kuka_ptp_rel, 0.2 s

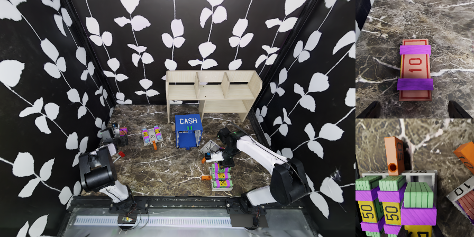R joints 23 84 58 -70 -11 -67, 185 -190 88, -17 15 -97, 99 -2 -17, 26. L joints 23 92 41 7 10 13, 376 436 56, 72 12 -69, 13 -99 -3, 79. Camera -134 55 883, 64 0 -77, 1 -100 1

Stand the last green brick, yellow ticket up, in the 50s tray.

R: GRIP(10.2)
L: PTP_REL {A1 0.10, A2 0.23, A3 0.16, A4 0.03, A5 0.15, A6 -0.03}
L: GRIP(79.3)
